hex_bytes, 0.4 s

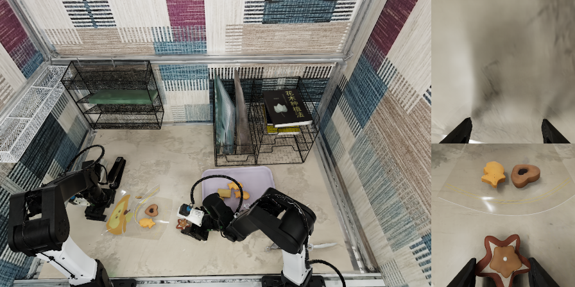R -124 881 329, -82 55 13, 19 6 98, 52. L -443 888 391, -3 100 0, 11 1 99, 70. Camera 909, -1 77 63, 100 2 0

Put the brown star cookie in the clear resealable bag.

7FA7F8802800800800E0F8008008008008008003DC
